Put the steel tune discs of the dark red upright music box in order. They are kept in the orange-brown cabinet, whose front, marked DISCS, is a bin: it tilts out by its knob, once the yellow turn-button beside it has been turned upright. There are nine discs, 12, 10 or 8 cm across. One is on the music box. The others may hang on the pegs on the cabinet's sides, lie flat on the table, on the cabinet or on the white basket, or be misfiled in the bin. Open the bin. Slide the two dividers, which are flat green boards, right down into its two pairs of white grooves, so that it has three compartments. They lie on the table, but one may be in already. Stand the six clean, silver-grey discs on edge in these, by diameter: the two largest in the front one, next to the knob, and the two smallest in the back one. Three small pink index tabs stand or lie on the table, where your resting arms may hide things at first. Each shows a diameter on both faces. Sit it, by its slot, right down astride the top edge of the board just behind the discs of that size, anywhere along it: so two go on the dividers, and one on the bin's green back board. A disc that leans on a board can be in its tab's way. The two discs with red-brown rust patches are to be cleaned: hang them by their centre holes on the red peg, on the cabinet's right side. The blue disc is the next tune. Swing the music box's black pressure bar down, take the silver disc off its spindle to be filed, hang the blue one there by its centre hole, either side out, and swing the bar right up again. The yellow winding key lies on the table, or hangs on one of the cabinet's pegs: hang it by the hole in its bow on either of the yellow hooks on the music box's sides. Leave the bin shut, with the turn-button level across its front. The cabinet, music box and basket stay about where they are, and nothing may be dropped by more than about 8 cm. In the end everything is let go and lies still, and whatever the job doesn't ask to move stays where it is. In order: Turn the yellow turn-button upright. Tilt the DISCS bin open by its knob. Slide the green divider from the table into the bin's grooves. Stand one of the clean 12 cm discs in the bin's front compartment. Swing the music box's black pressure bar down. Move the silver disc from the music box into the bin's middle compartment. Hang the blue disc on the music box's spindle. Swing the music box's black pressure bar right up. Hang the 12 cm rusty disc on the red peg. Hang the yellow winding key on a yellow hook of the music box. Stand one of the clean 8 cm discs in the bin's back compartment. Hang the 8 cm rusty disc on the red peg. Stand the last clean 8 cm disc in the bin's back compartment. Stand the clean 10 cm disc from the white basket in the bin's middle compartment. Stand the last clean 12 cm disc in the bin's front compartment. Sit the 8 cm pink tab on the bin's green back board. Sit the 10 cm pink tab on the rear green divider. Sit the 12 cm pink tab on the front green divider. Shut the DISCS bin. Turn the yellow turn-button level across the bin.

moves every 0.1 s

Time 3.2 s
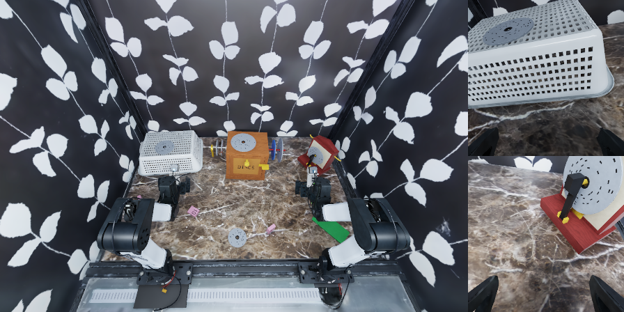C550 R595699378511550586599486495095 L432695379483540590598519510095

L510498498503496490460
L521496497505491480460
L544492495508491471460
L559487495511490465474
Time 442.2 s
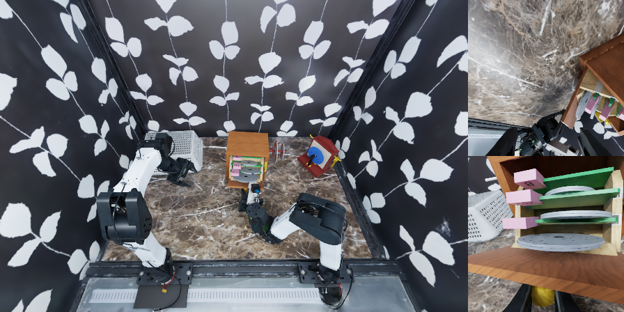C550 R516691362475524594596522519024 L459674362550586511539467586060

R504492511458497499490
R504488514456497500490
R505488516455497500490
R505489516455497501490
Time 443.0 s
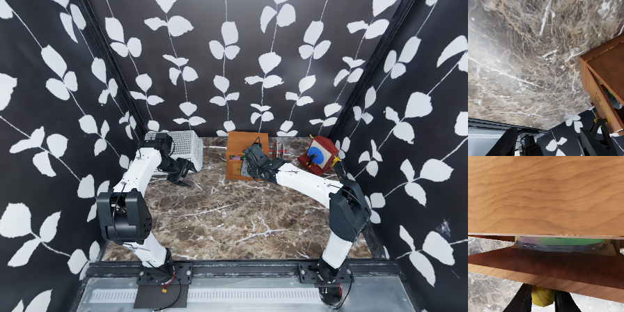C550 R517678380473579556594534498024 L459674362550586511539467586060

R502496509479499503490
R502496511482499503490
R501494511486500503490
R500493511490500503490
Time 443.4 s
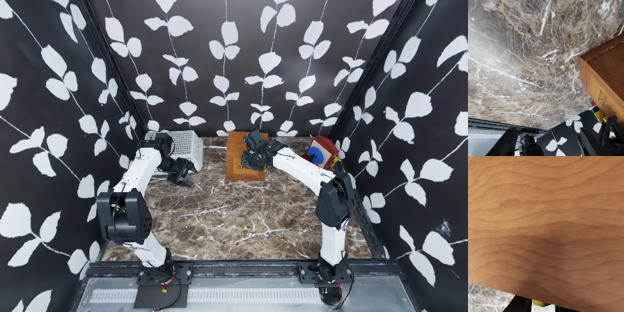C550 R518677384471587541594534493024 L459674362550586511539467586060

R500494507494500503490
R499494506498502503490
R499494507501503503490
R499494507501503502490
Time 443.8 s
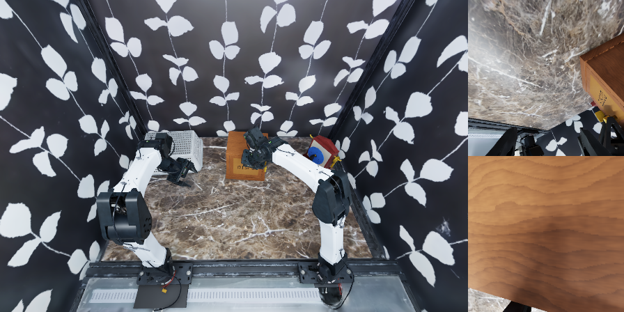C550 R518677384471588536594534493024 L459674362550586511539467586060

R499493507502503502490
R500494507502503502490
R499494507502503502490
R499494507502503502490
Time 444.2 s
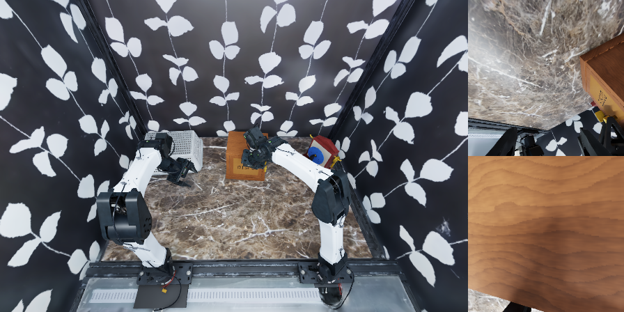C550 R518677384471589535594534493024 L459674362550586511539467586060

R499494507502503502490
R499494507503503503490
R499494506503503503490
R499494506503503503490
R499494506503503503490
R499494506503503503490
R499495506503503502490
R499495506503503502490
R499495506503502502490
R499495505503502502490
R499495505502502502490
R499495505502502502490
R499495505503502502490
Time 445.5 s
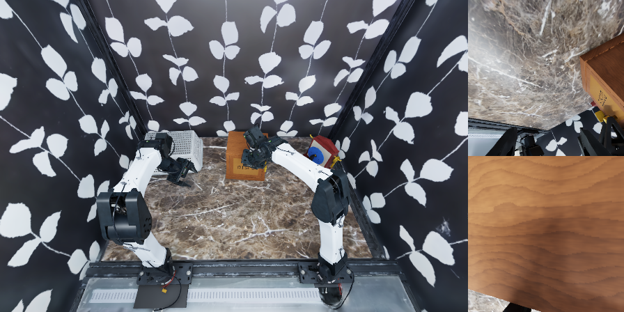C550 R518677384471589535594534493024 L459674362550586511539467586060

R499495505503502502519
R499495505503502502519
R499496502502499500514
R501500497501495497500
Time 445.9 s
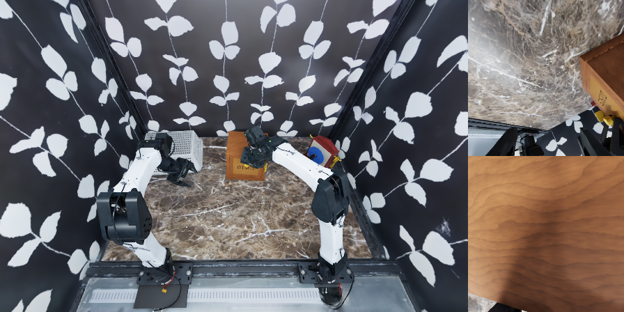C550 R517676386468587538591539486041 L459674362550586511539467586060

R502500497502495496500
R502500497502495496500
R502500498502495496500
R503500498501497496500
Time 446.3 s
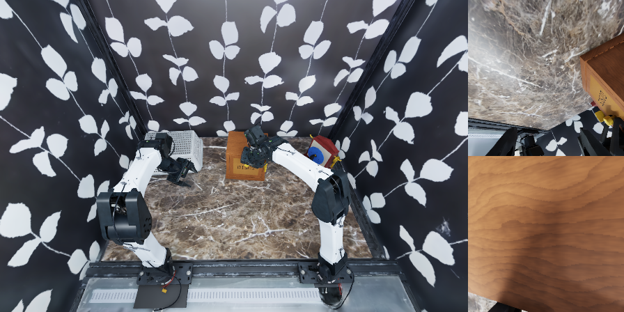C550 R517675387468587538591539488041 L459674362550586511539467586060

R505496493502497496500
R506491489502499496500
R508481485507500497500
R511472482509500497500
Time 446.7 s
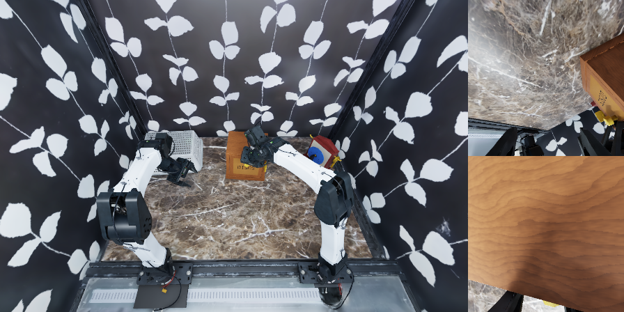C550 R517672387468583545591540492041 L459674362550586511539467586060

R516473477515500494500
R519480472518499491500
R520501471520499486500
R521517474520499482500
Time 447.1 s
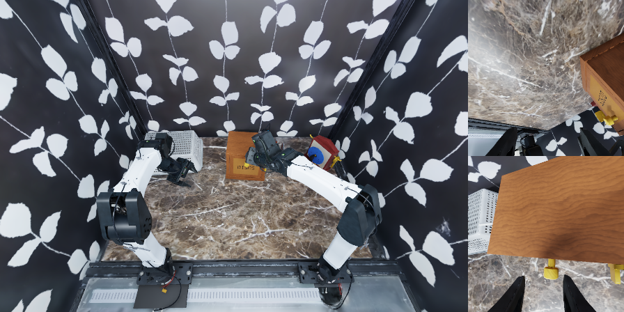C550 R522661382470568567592539501041 L459674362550586511539467586060

R521527480521501480500
R522529483522502480500
R522525484523504481500
R522519485523506483500
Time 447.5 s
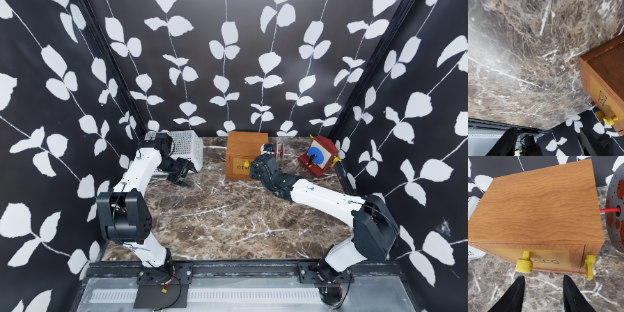C550 R529668378482551584597525505041 L459674362550586511539467586060

R522515486523508484500
R522514486523510485500
R522523483520511485500
R521530481516511484500
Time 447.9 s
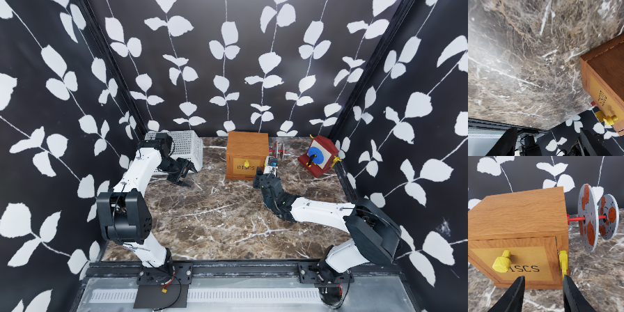C550 R536670374496527596599516500041 L459674362550586511539467586060

R516537484509509484500
R512542487503506483500
R506533491499503486500
R501526493496500488500
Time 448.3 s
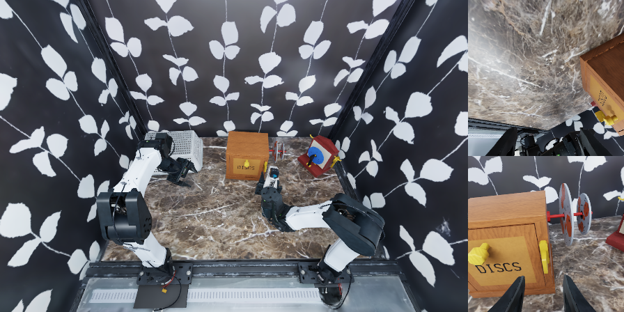C550 R540674372507515599599512492041 L459674362550586511539467586060

R498523494494498489500
R496527494491497488500
R496531494489496486500
R495534494488495486500
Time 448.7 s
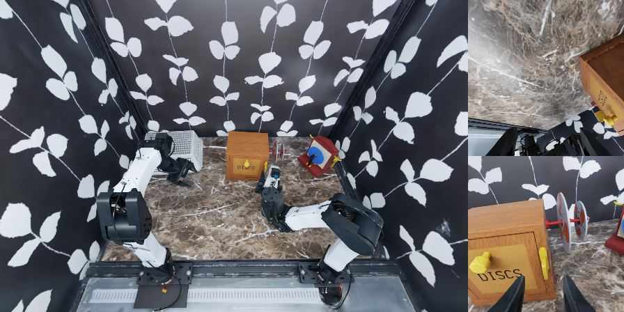C550 R541672371508512599599513491041 L459674362550586511539467586060

R496533494489496486500
R497530495490496488500
R498523496491497490500
R500514498494498493500
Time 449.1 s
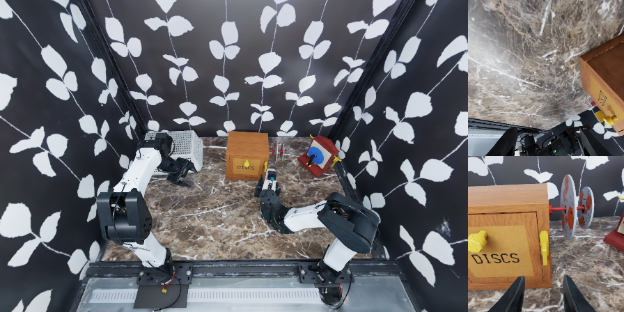C550 R540678370506518598600505493041 L459674362550586511539467586060

R500509499495499495500
R501505499497500497500
R501502500
hold
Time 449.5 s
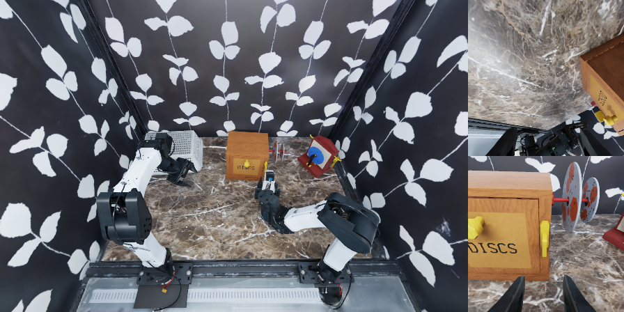C550 R540681370506521597600499494041 L459674362550586511539467586060

R500497501
R500495501
R500495501
R500495501
R500495501
R500495501
R500495501
R498494508503499502489
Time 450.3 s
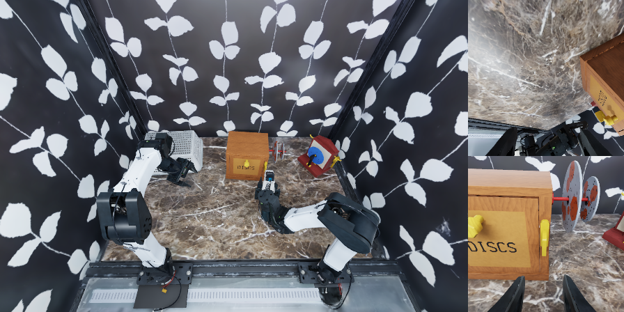C550 R540681370506522597600499494039 L459674362550586511539467586060

R497493515504498503489
R499497525504499502493
R502504533
R503510532
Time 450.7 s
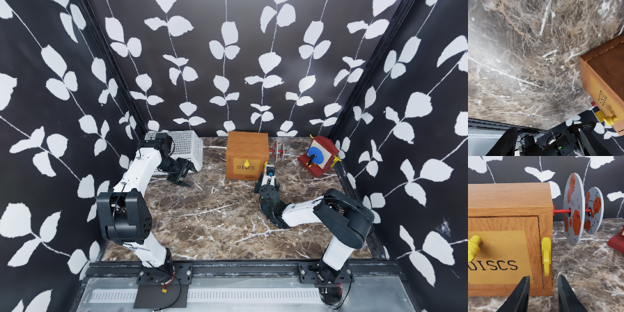C550 R540679377506518598600504493031 L459674362550586511539467586060

R502511528500499497500
R500508522
R499508518
R500508511
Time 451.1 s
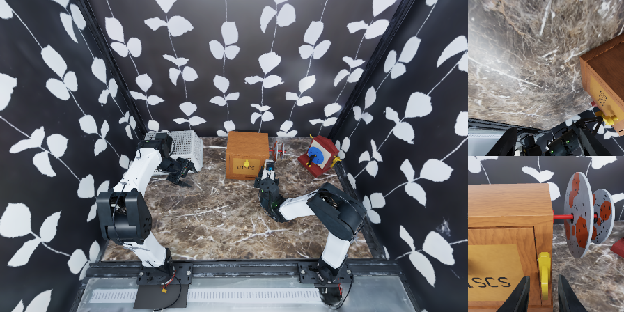C550 R541680383507517598600503493031 L459674362550586511539467586060

R500508506
R500509504
R500509503
R501509503
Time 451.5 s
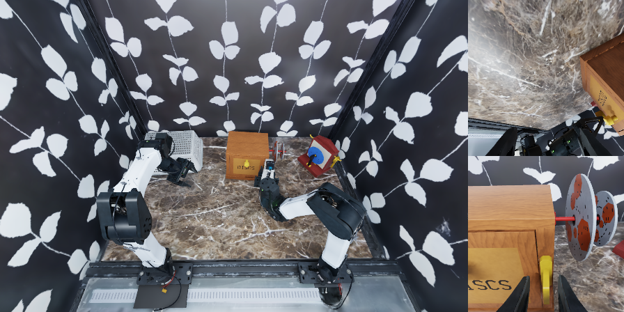C550 R540680384506517598600503494031 L459674362550586511539467586060

R501509503
R501508503
R500504502
hold
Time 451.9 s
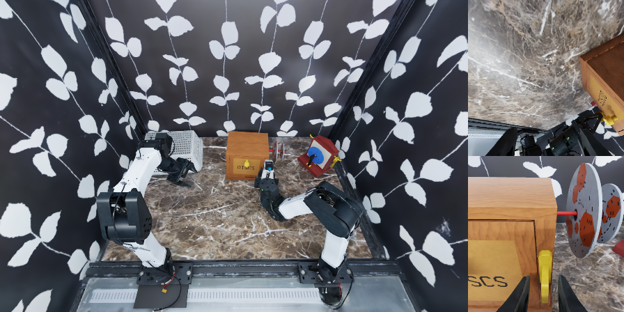C550 R541682384506518598600501494031 L459674362550586511539467586060

hold
hold
R500500500500501500475
R501500500500501500475
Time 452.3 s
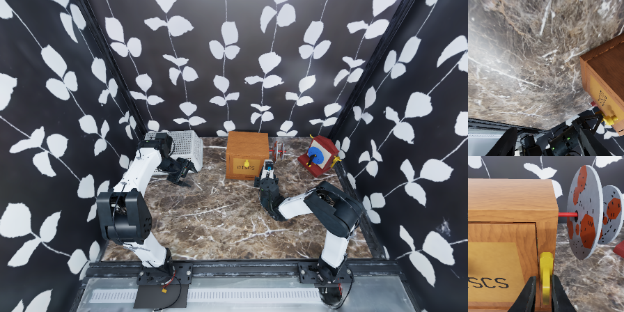C550 R541682385506518598600501494012 L459674362550586511539467586060

R501501500500501500489
R498501499
R498501499
R498501499
R500501500500500497506
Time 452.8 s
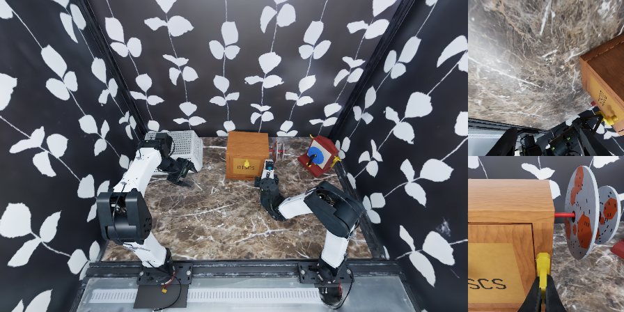C550 R541682385507517598600501493007 L459674362550586511539467586060

R502501500499500494500
R502500500498501481500
R502499499497502470500
R502498500496503456500
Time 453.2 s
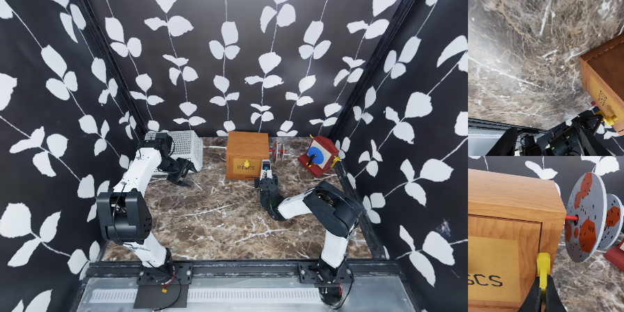C550 R541681385509517598599484494007 L459674362550586511539467586060

R503496500496504446500
R503495500495504439500
R503493500495504436500
R503493500495504436500
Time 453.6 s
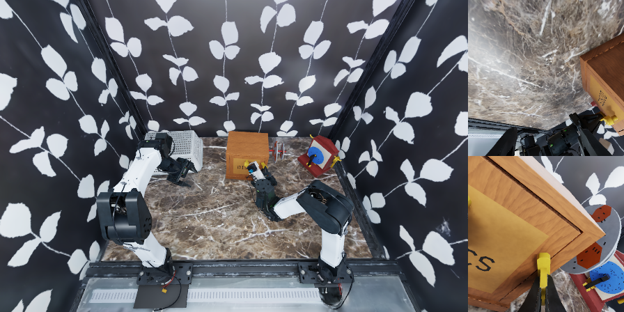C550 R541681385519513597574433495007 L459674362550586511539467586060

R503492500496505436500
R503494500496505441500
R503495500496505446500
R503496500497504457500
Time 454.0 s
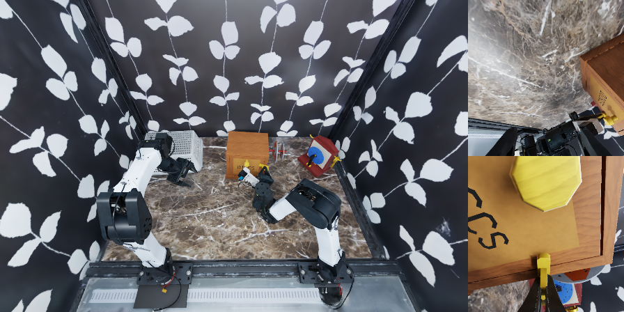C550 R540681385525504597526403497007 L459674362550586511539467586060

R503496500498503466500
R502496499499503477500
R502497499499502484500
R502497499500502491500
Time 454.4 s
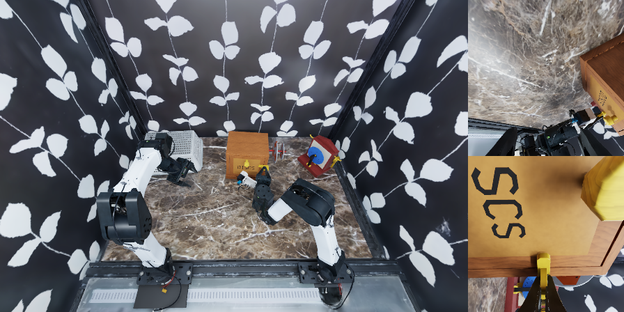C550 R540681385526499597501400499007 L459674362550586511539467586060

R503497500500502495500
R502497499500502497500
R502497499500502498500
R502497499500502498500
R502497500500502498500
R502497500500502498500
